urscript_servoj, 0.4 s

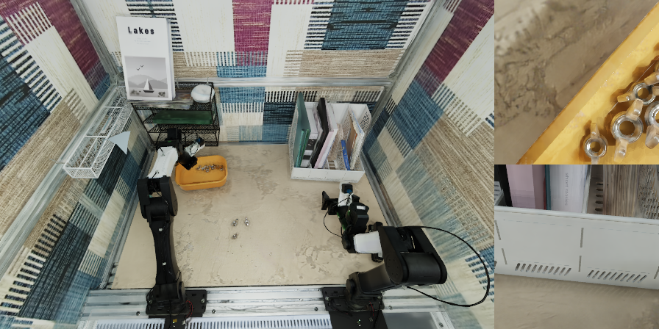R joints -2 86 13 60 -1 -3, 368 -316 98, 97 -2 -26, -1 -100 4, 89. L joints 5 137 122 -49 15 46, 572 313 73, 43 -22 -87, -67 -73 -14, 17. Camera -104 64 904, 62 -1 -79, -2 -100 0
servoj([-0.0427, 1.5074, 0.2315, 1.0398, -0.0237, -0.0440]) # right
rq_move(0) # right
servoj([0.0896, 2.3834, 2.1361, -0.8606, 0.2690, 0.8054]) # left
rq_move(207) # left

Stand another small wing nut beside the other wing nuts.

servoj([0.0898, 2.4096, 2.1100, -0.8404, 0.2604, 0.7893]) # left
